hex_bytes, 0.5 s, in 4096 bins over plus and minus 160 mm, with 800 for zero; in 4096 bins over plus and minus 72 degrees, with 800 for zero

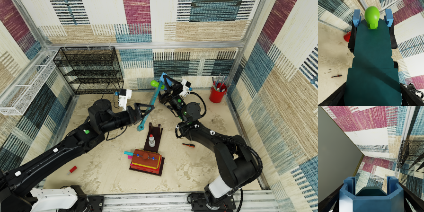R 6 477 526, -57 -48 67, -33 88 35, 86. L -51 510 394, 87 14 46, 33 -87 -36, 78. Camera 881, -1 77 63, 100 2 0

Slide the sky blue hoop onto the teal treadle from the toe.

80B7FE7FC8008008008527F48027FA7FD7FC8049C4
